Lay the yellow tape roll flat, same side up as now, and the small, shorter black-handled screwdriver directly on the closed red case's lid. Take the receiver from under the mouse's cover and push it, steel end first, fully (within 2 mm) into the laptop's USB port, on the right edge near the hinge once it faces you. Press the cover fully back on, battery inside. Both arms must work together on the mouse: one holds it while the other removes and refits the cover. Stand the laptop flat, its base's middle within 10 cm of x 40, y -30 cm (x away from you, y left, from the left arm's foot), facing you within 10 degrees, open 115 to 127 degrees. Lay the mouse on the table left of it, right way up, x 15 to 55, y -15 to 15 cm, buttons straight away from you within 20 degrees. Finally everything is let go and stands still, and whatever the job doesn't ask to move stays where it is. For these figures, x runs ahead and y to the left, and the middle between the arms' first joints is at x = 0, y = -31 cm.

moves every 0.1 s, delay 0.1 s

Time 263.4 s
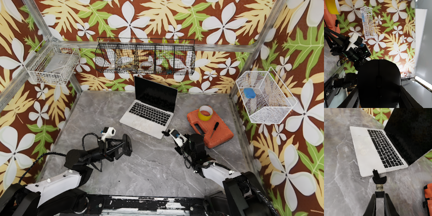C551 R518695356450543575573475563013 L463655326594478525479402496056

R533515506492525516490
R533521505493525516490
R531525506494524515490
R524517506497518512490
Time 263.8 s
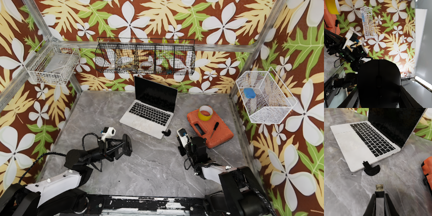C551 R525702356460545579587491549013 L463655326594478525479402496056

R516512507501513508490
R510507509505508506490
R508510507505506504490
R508509505505504503490
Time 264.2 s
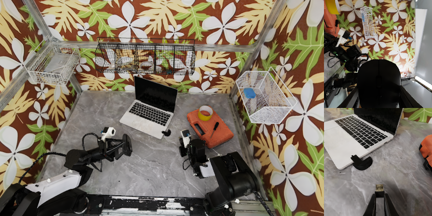C551 R528710358466548581592500539013 L463655326594478525479402496056

R507502505507504502490
R506498505507503502490
R506498503506503501490
R507498503505503501490
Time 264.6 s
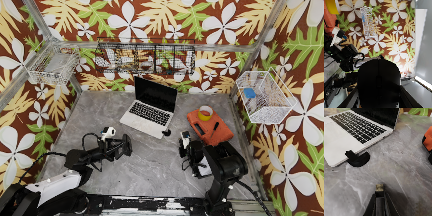C551 R528715359466547582593501537013 L463655326594478525479402496056

R507500502505503501490
R507501502504503500490
R506499502504502500490
R506494502504502500490
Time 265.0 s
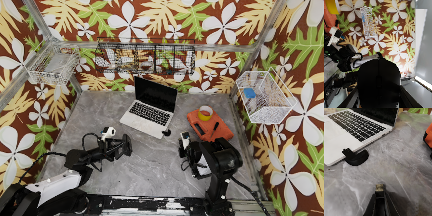C551 R528717359467546582593502537013 L463655326594478525479402496056

R506493502504502500490
R506493501504502500490
R506493501504502500490
R506494501503502500490
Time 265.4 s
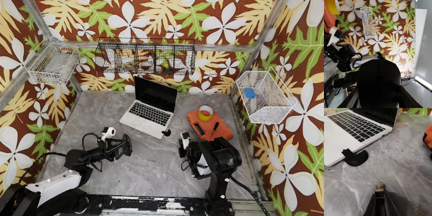C551 R528717360467545583593502536013 L463655326594478525479402496056

R506496500
R505499498
R503500498
R501499498
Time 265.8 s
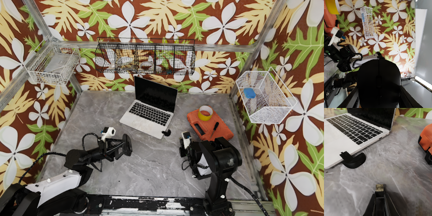C551 R530716360468543584594501535013 L463655326594478525479402496056

hold
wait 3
R500500501
R500503501
R500505501
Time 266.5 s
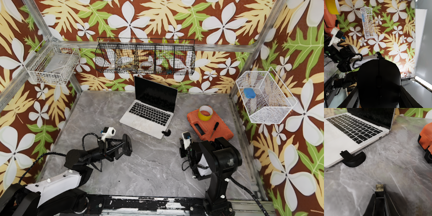C551 R530716360468543584594501535013 L463655326594478525479402496056

R500508500
R500511499
R500511499
R500510500
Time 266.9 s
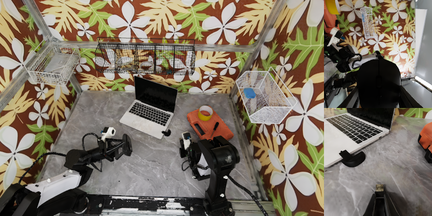C551 R530717360468543585594501535013 L463655326594478525479402496056

R500510500
R500509500
R500509499
R500509499
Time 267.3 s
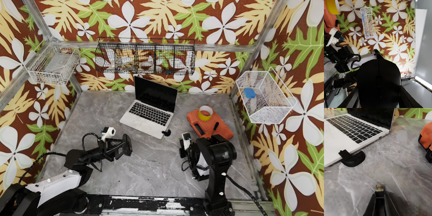C551 R530718360468541585594501535013 L463655326594478525479402496056

R500509499
R500509499
R500509499
R500509499
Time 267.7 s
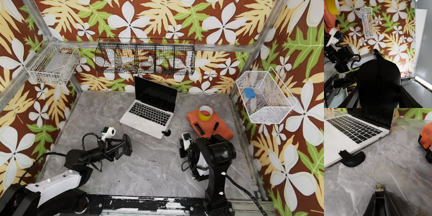C551 R530718360468540586594501535013 L463655326594478525479402496056

R500500500500500500490
R500500500
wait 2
R500500499500500500514
R500500499500500500513
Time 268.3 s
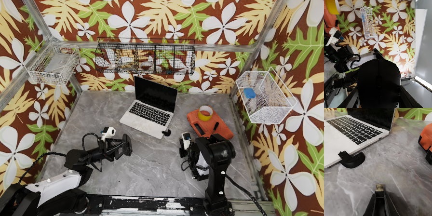C551 R530718361468540586594501535013 L463655326594478525479402496056

R500500499500500500511
hold
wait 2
R498485501497499497500
R497469503494497494500
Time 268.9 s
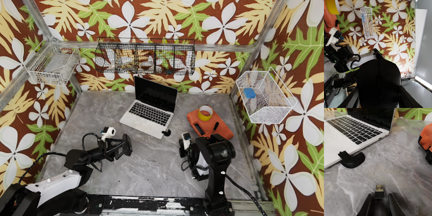C551 R530718361468540586594500535024 L463655326594478525479402496056

R492474511490495489540
R487491518485493485540
R485524514476491481524
R484538505471489478500
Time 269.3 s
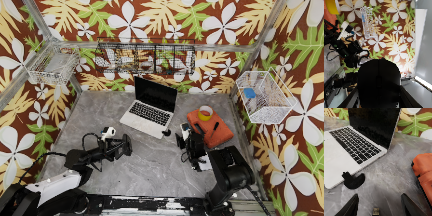C551 R526705370468546583592493539065 L463655326594478525479402496056

R486534502473488478500
R485527502475487479500
R486521501477487480500
R486517499478486480500
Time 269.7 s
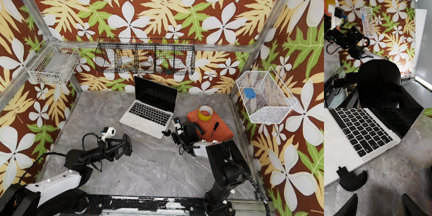C551 R522711374470567568586487550066 L463655326594478525479402496056

R487514496478485481500
R488511494478485481500
R489509491477484482500
R490507489477483482500
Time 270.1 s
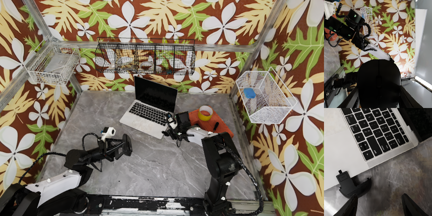C551 R518712378475582552576483563066 L463655326594478525479402496056

R491505485477483483500
R492503482477482483500
R493500479476482484500
R494498478476482484500
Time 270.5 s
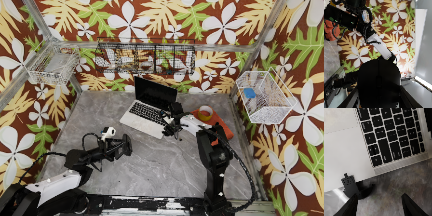C551 R513712380483594530561486578066 L463655326594478525479402496056

R496496476476482485500
R497494473475481485500
R500497473480486489500
R503499474485491492500
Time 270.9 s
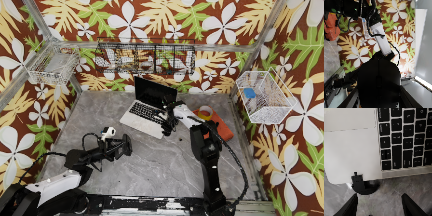C551 R510709380490599513546493588066 L463655326594478525479402496056

R506502475488495495500
R504501482492497497500
R501500488494498498500
R500500491496499499500
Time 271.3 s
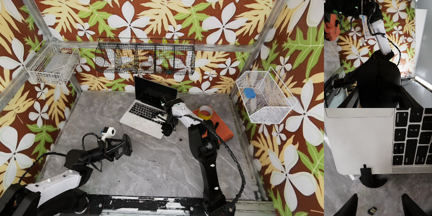C551 R511710376493600506543498590066 L463655326594478525479402496056

R499499494497499499500
R498499496
R497499498
R498500500
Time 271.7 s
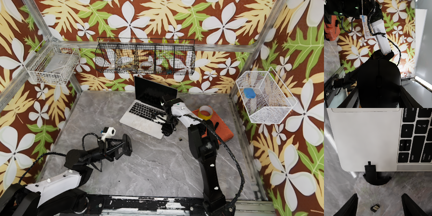C551 R511709374495600503542500591066 L463655326594478525479402496056

hold
hold
hold
hold
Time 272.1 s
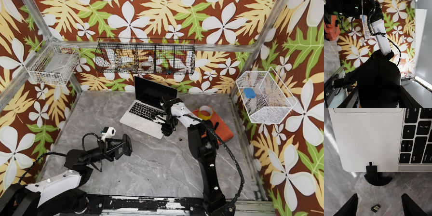C551 R511710374495600502542500591066 L463655326594478525479402496056

hold
R499506501500499501500
R499511501
R498515500500497501500
R499517499
R499517498
R498515499500497501500
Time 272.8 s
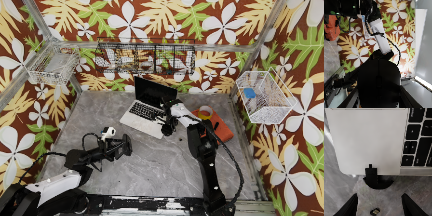C551 R511712374495600502541500591066 L463655326594478525479402496056

R498512499
R498512499
R498513498
R499512497
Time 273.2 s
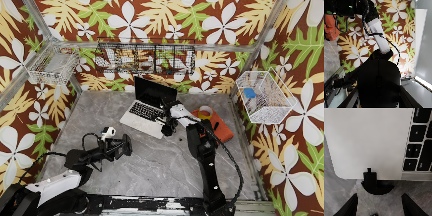C551 R511715375495600503539500592066 L463655326594478525479402496056

R499510497
R499507497
R499506497
R499506497
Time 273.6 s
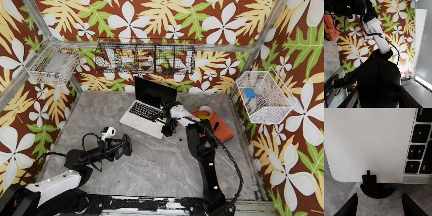C551 R511716375495600503539499592066 L463655326594478525479402496056

R499506497
R499504497
R499503498
R499502499
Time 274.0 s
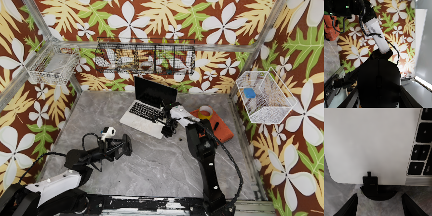C551 R511717374494600502539500592066 L463655326594478525479402496056

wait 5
R500501500500501500500
R500502500
R500503500
R500504500
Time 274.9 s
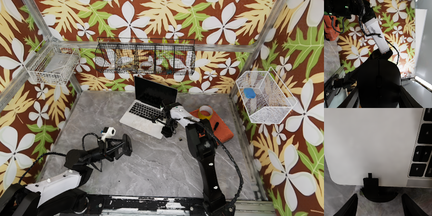C551 R510718374494600502538500592066 L463655326594478525479402496056

R501505499
R501505499
R501505499
R500504500
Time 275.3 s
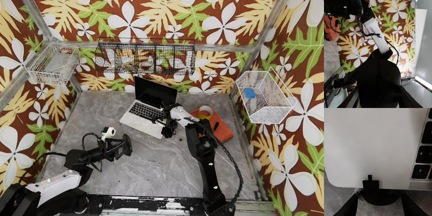C551 R510719374494600502538501592066 L463655326594478525479402496056

R500500500
hold
R500499500
R500498500
R500497499
R500496499
R501495499
R501494500
R501494500
R500494500
R500493500501500500495
R500494500501500500495
R500493500501500500495
R501494500501500500495
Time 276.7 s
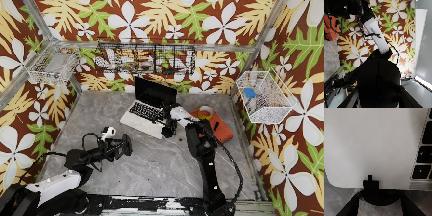C551 R510719374494600502538501592061 L463655326594478525479402496056

R501494500501500500495
R501494500501500500495
R501494500501500500495
R501494500501500500495
